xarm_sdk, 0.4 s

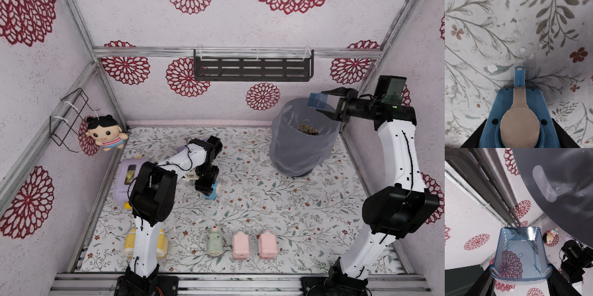R 488 -278 388, 66 68 -32, -59 20 -78, 55. L 355 115 51, -2 -9 -100, 97 -26 0, 57. Camera -131 59 879, 65 0 -76, 0 -100 0
right.set_servo_cartesian([488.1, -277.8, 388.2, -112.1, 32.4, -56.2])
right.set_gripper_position(520)
left.set_servo_cartesian([354.6, 114.7, 50.8, 180.0, 5.2, 75.1])
left.set_gripper_position(539)

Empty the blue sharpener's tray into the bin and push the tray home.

right.set_servo_cartesian([487.2, -277.7, 388.7, -109.2, -11.0, -40.6])
right.set_gripper_position(485)
left.set_servo_cartesian([354.7, 114.6, 40.1, 180.4, 5.0, 75.3])
left.set_gripper_position(440)
